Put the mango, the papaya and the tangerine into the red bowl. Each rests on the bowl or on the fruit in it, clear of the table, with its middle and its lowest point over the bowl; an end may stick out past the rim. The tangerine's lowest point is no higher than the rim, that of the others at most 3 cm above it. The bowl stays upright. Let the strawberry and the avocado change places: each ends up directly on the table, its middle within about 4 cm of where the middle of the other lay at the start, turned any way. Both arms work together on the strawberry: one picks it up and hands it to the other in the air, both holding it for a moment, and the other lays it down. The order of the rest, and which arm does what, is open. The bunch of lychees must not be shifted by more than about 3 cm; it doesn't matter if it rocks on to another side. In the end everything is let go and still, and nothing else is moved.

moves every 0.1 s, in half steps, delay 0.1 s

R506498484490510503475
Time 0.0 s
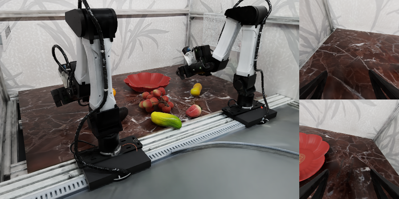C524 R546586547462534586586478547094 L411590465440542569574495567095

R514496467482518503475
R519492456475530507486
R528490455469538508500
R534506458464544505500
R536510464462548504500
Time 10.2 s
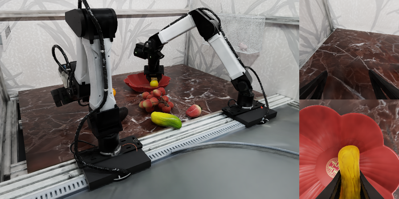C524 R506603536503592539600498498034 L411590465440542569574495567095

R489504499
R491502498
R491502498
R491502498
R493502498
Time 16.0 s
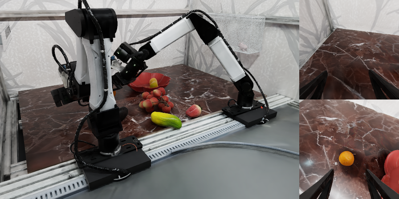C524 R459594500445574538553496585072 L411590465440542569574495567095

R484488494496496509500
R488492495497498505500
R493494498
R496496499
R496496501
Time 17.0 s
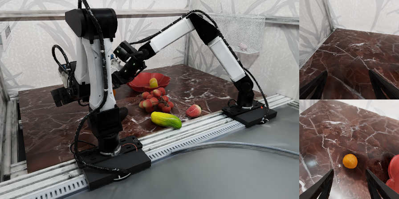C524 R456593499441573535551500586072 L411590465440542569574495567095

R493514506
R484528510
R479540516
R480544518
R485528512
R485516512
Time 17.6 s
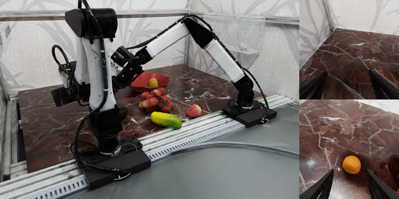C524 R453600500442574535551499586072 L411590465441542569574495567095

R485508514
R483508515
R490510515
R492512517
R492512517
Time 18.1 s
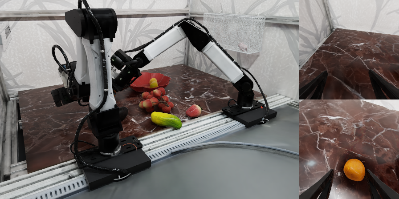C524 R451603500441573535550500586072 L411590465441542569574495567095

R492510519
R492508519
R496506516501500502495
R495504514501500502495
R497500513501500502492
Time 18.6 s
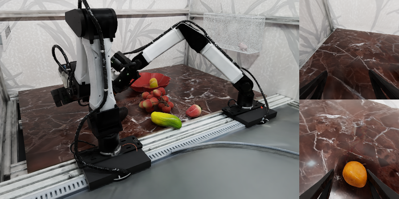C524 R450605501441573534551500586070 L411590465441542569574495567095

R499500513501500502492
R499500513502500501492
R499500513502500501492
R501502512502500501492
R502502508500500500492
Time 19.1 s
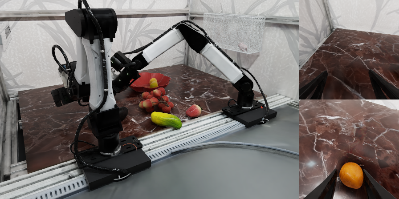C524 R449604502441572535550500586054 L411590465441542569574495567095

R503504503500500500492
R504506499499498498492
R503506497499498498492
R503506497499500498492
R503506497499500498495
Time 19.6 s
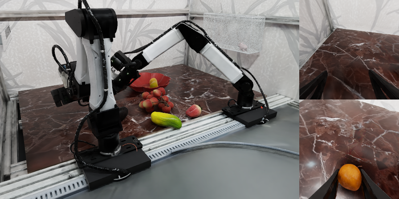C524 R449604503440572535550500587047 L411590465441542569574495567095

R503506497499500498506
R504506499
R504506499
R504506499
R508486500
R511466503
R520434513
R530404519
R545372536498496494500
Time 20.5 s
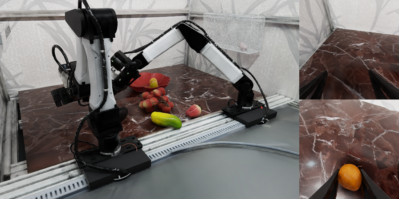C524 R450604503441573534550499587047 L411590465441542569574495567095

R551344551497492497500
R537366538498492499500
R535382538498488499500
R539404531497484495500
R553420538495480489500
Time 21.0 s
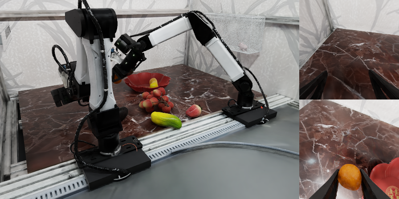C524 R458589513444577532548499588047 L411590465441542569574495567095

R561416544496480491500
R567420551496480493500
R570432546497480495500
R569452535497478495500
R571474527494476491500
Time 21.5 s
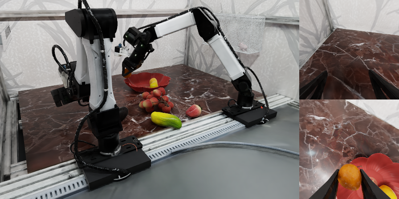C524 R471584526449583524540499592047 L411590465441542569574495567095

R572498520493476489500
R569510517493478489500
R563514512496480493500
R554510508497480497500
R532486502499484502500
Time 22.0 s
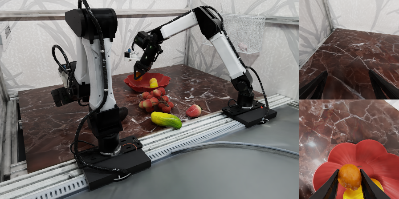C524 R484594531457589515532500595047 L411590465441542569574495567095

R518480504502488508500
R507478504505492511500
R509480502503494510500
R504482507503496510500
R499478511505496511500
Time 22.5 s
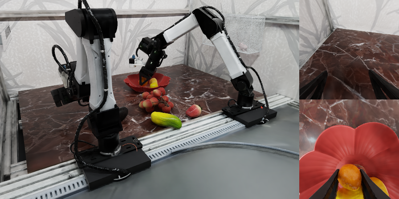C524 R489601532458590511528501596047 L411590465441542569574495567095

R498480507505496511500
R499482502503496510500
R497480503502498508500
R495480505502498508500
R499486504502498506500
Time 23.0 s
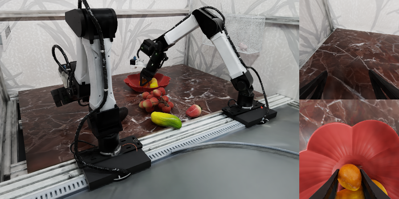C524 R489603533456589512527500596047 L411590465441542569574495567095

R501494504
R501492502
R500490500
R501490498
R501492498
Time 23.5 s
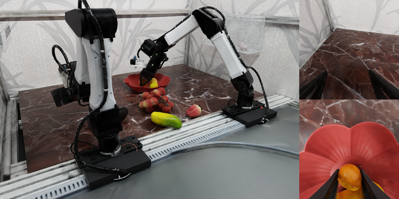C524 R489603534455588514527499596047 L411590465441542569574495567095

R503492497
R503492497
R501492498
R501492496
R501492498
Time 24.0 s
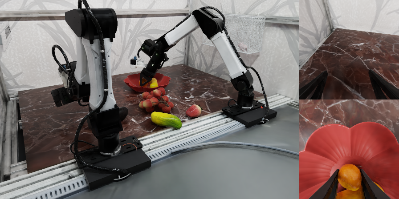C524 R489603534454588513527500596047 L411590465441542569574495567095

R501492498
R501492498
R501492498
R501492498
R501492498
R500494500
R498494501
R498494501
R498496501
